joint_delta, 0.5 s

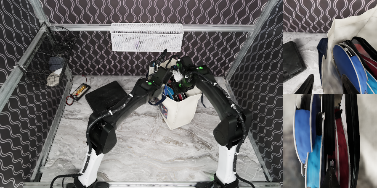R joints 20 118 120 -68 -1 -2, 454 -133 200, 37 16 -91, 38 -92 0, 0. L joints -43 122 121 -46 -34 -30, 471 3 243, 79 3 -61, 3 -100 -2, 49. Camera -119 61 888, 62 -1 -78, 0 -100 1

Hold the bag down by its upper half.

R504489468527508506542 L506504501483515489501
